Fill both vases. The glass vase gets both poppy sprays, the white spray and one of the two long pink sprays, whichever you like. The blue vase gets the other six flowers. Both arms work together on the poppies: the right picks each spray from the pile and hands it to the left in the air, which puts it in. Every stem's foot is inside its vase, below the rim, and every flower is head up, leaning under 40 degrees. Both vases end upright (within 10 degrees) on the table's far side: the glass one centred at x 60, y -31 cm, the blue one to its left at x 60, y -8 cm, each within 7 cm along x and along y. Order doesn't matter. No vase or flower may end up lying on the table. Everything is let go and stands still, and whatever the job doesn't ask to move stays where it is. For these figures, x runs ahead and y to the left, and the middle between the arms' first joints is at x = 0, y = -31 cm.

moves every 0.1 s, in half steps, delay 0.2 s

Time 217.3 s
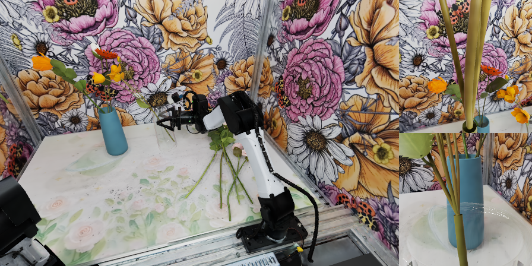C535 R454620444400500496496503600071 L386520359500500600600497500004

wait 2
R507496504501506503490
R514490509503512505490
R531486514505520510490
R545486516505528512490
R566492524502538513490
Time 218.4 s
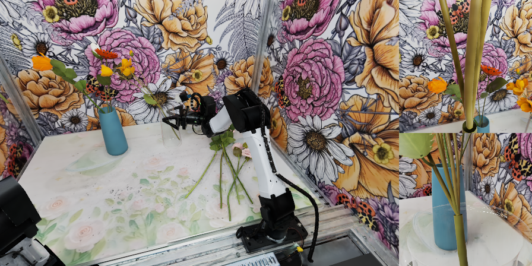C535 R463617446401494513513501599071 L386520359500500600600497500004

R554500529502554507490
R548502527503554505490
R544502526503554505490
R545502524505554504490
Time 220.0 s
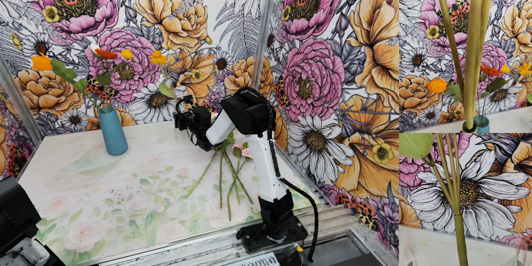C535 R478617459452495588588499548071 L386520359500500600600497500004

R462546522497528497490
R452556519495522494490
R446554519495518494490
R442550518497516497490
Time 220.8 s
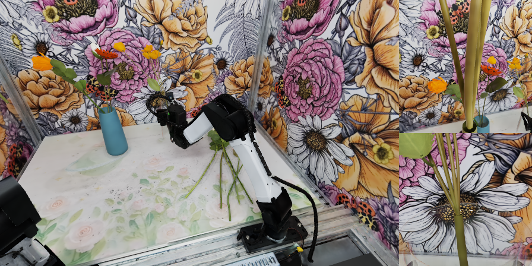C535 R463615465470492595596499530071 L386520359500500600600497500004

R472548510501508498490
R473550506
R477552501
R481552500
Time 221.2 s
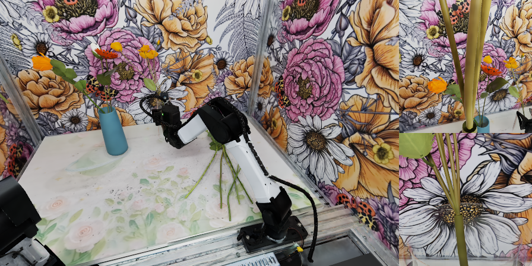C535 R459616466473492596596499527071 L386520359500500600600497500004

R485554502500502500490
R489556501
R491554501
R494550500
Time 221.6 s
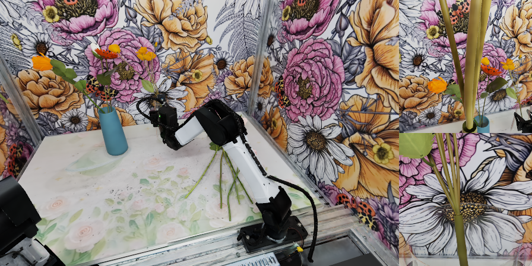C535 R457618466474492596597498526071 L386520359500500600600497500004

R494544498
R494536498
R494532498
R494530498
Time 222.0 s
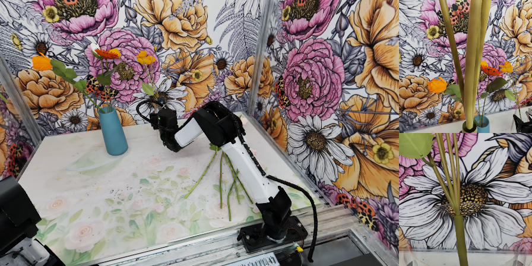C535 R456622466474494596597497526071 L386520359500500600600497500004

R494528498
R494530498
R494528498
R495526496
R497520497
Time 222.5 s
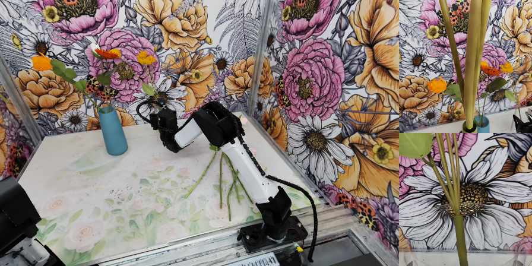C535 R456622466474493596597498526071 L386520359500500600600497500004

R499520497
R500518500
R500518500495500494490
R500518500495498494490
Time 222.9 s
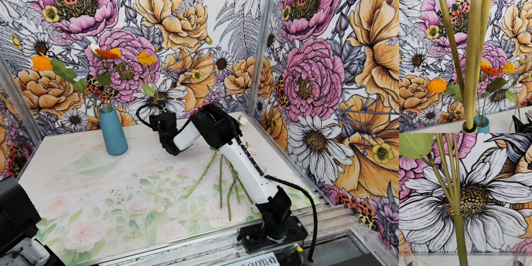C535 R456623466475489596597500525071 L386520359500500600600497500004

R500518500495498494490
R500516500495498494490
R500516500495500494490
R502516501495500494490
R502516501495500494490
R502516501495500494490
R502516501495500494490
R502516501495500496490
R502514501495500494490
R502512501494500492490
R500512500494500492523
R500512500495500494523
R500512500495500494521
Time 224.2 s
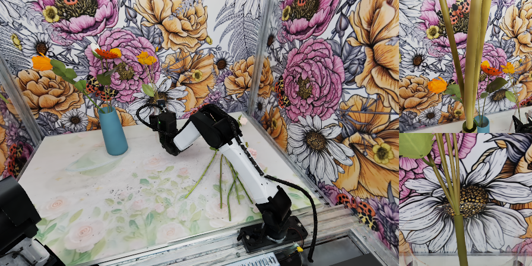C535 R456623466475489596597500525071 L386520359500500600600497500004

R502504501
hold
hold
hold
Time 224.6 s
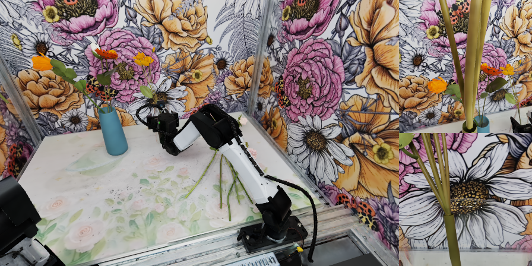C535 R456625466475491596597498525092 L386520359500500600600497500004

hold
hold
hold
R502494494
R504490489
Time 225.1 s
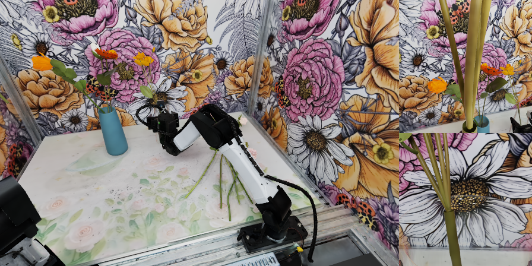C535 R456625466475492596597498525092 L386520359500500600600497500004

R509484478503502503500
R510474468505502506500
R513462452506502508500
R512456441506502508500
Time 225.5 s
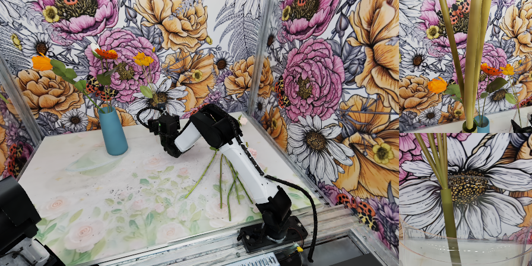C535 R457628464474495597597495525092 L386520359500500600600497500004

R519458431501504509500
R523462425498506508500
R534474423491510508500
R544486426485514508500
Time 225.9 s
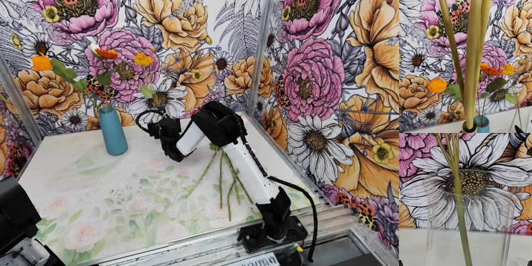C535 R459627455472497596596494527092 L386520359500500600600497500004

R536492450485514508500
R550504461479518508500
R564516463472520508500
R563524467473520506500
